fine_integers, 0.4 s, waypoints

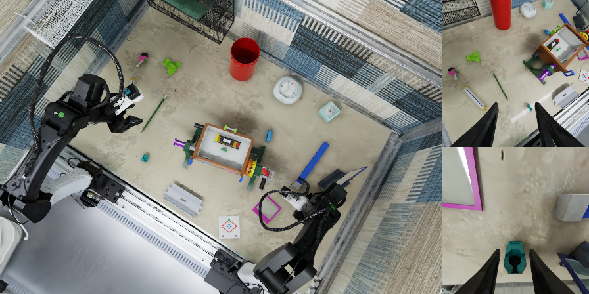R 309 -391 28, 0 0 -100, 100 -10 0, 48. L 263 249 242, 48 -38 -79, -49 -86 11, 57. Camera 163 -126 1189, 16 9 -98, 53 -85 0
30892,-39062,2751,-23281,-21092,31,4779,26292,24949,24234,26666,-6575,8474,5681

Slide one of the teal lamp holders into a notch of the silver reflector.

30914,-39058,2735,-23226,-21091,-11,358,26352,24960,24339,26599,-6682,8419,5592
